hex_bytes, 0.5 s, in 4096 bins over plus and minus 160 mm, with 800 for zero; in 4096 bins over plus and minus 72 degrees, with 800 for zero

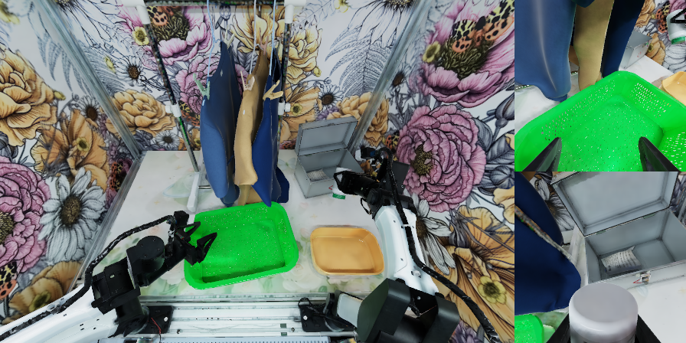R 296 549 443, -23 53 81, 95 29 8, 49. L -159 595 268, 60 32 73, 80 -17 -58, 71. Camera 795, 0 76 65, 100 0 0

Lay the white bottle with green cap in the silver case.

A53B04CBF7FF779734F0181A7FF7F080780E7FC3A3
